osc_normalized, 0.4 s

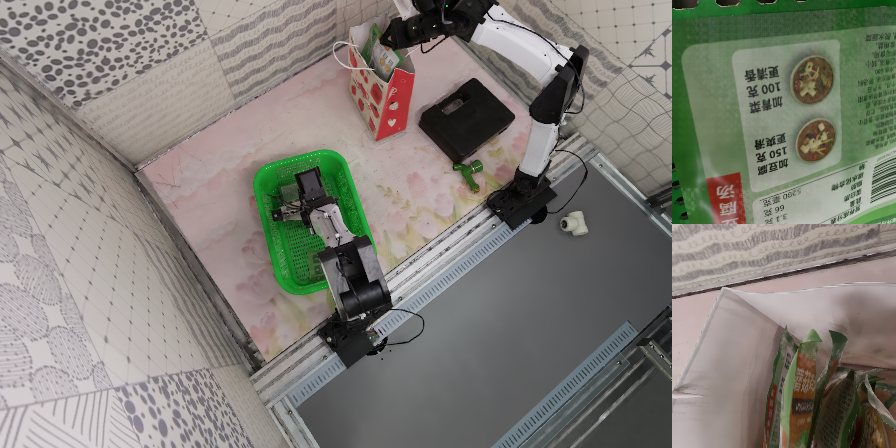R 501 -154 275, 66 25 -71, -3 -93 -36, 4. L 326 214 32, 42 -13 -90, 83 -35 43, 59. Camera -15 389 1033, 24 -19 -95, -59 -81 1

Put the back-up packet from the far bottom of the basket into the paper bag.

[-0.001, 0.000, -0.001, -0.006, 0.005, 0.001, 1.00, 0.000, 0.000, 0.000, 0.007, -0.003, 0.000, -0.34]
